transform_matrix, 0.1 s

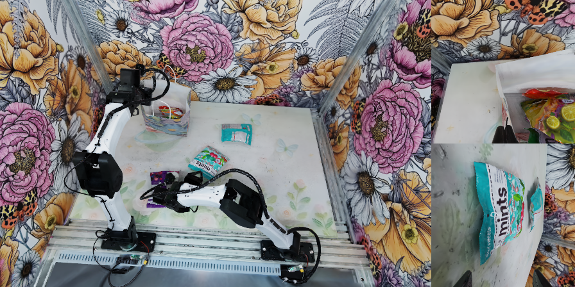R 253 59 75, 82 -29 -49, 45 -20 87, 51. L 523 308 284, 78 9 -62, 0 -99 -14, 3. Camera -174 -12 980, 56 1 -83, 5 -100 3
right matrix: 0.349 0.451 0.821 0.253 0.936 -0.200 -0.288 0.059 0.034 0.870 -0.492 0.075; gripper: 0.051
left matrix: 0.629 -0.003 0.777 0.523 -0.114 -0.990 0.089 0.308 0.769 -0.144 -0.623 0.284; gripper: 0.003

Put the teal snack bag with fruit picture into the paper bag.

right matrix: 0.343 0.440 0.830 0.253 0.939 -0.133 -0.317 0.052 -0.029 0.888 -0.458 0.074; gripper: 0.052
left matrix: 0.629 -0.002 0.777 0.523 -0.114 -0.989 0.089 0.308 0.769 -0.145 -0.623 0.284; gripper: 0.000
